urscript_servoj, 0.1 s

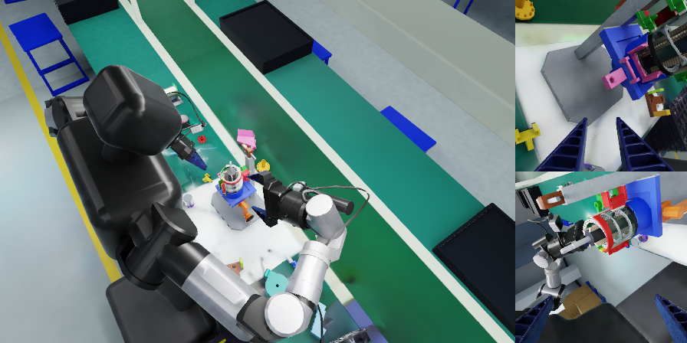R joints -43 -77 36 -103 -139 72 -64, 282 -119 337, -17 84 -52, -20 -55 -81, 103. L joints 23 50 -3 -122 93 47 111, 243 158 157, 38 -74 -55, -40 -67 63, 31. Camera 26 -536 1228, 29 45 -84, 83 -55 0
servoj([-0.7483, -1.3395, 0.6331, -1.8002, -2.4233, 1.2609, -1.1199]) # right
rq_move(2) # right
servoj([0.4019, 0.8648, -0.0596, -2.1377, 1.6305, 0.8257, 1.9382]) # left
rq_move(178) # left

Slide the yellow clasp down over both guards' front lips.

rq_move(0) # right
servoj([0.4746, 0.8811, -0.0939, -2.2560, 1.3302, 0.7507, 1.7220]) # left
rq_move(176) # left
